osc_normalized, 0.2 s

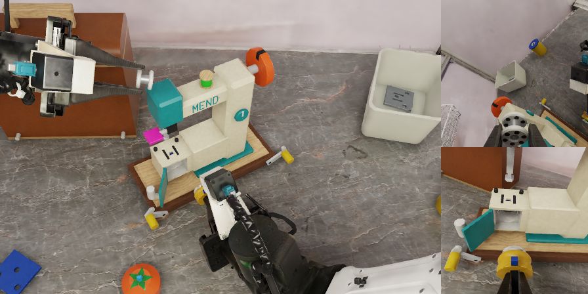R 286 -14 101, 83 44 -34, 49 -87 8, 6. L 320 83 335, 7 -97 -25, -68 14 -72, 21. Camera -29 0 681, 59 -4 -81, -2 -100 4

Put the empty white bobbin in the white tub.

[0.025, 0.022, -0.066, -0.017, 0.010, 0.001, 1.00, 0.000, 0.000, 0.000, 0.000, 0.000, 0.000, 0.77]
